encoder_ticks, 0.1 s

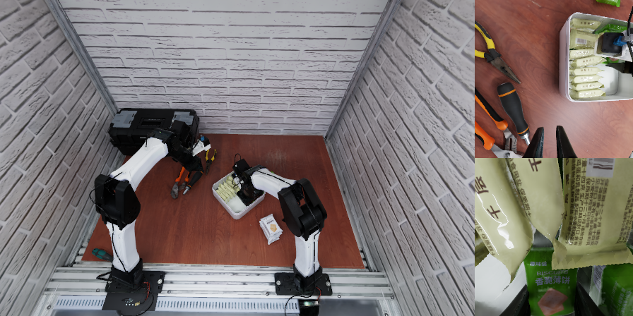R joints 32 112 76 -46 4 -7, 335 -118 20, 14 0 -99, 60 -79 9, 39. L joints -18 116 109 -67 22 25, 408 104 156, 12 -43 -89, -74 -64 21, 16. Camera -114 -57 900, 61 0 -79, 1 -100 1
2409,3324,2913,1523,2098,1971,39,1843,3366,3284,1290,2293,2331,16

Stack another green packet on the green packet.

2411,3316,2912,1521,2101,1972,35,1843,3366,3284,1290,2293,2331,15
